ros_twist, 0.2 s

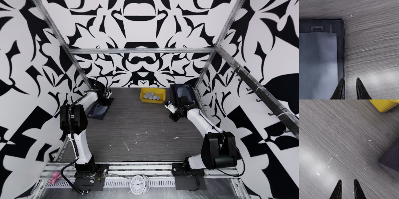R 336 -231 102, 32 31 -90, 68 -73 -1, 21. L 487 305 52, 29 -5 -96, -20 -98 -1, 21. Camera -49 -55 801, 62 -1 -78, -1 -100 1

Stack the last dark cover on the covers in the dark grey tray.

right_twist: {linear: {x: 0.000, y: 0.000, z: 0.000}, angular: {x: 0.00, y: 0.00, z: 0.00}}
right_gripper: {position: 0.021}
left_twist: {linear: {x: -0.007, y: 0.025, z: -0.002}, angular: {x: 0.02, y: 0.04, z: -0.02}}
left_gripper: {position: 0.021}
